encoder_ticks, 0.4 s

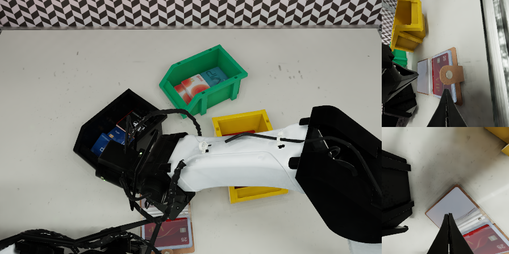R joints 68 114 79 -44 21 107, 205 50 37, 39 3 -92, -59 -76 -27, 0. L joints -88 60 6 6 -31 29, 99 81 21, 54 -54 -64, -76 1 -65, 0. Camera -122 -3 715, 58 0 -81, 0 -100 0
2820,3346,2950,1548,2284,3262,0,1050,2727,2121,2112,1691,2377,0

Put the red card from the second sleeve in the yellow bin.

2797,3328,2999,1459,2202,3080,0,1052,2729,2118,2099,1696,2373,0
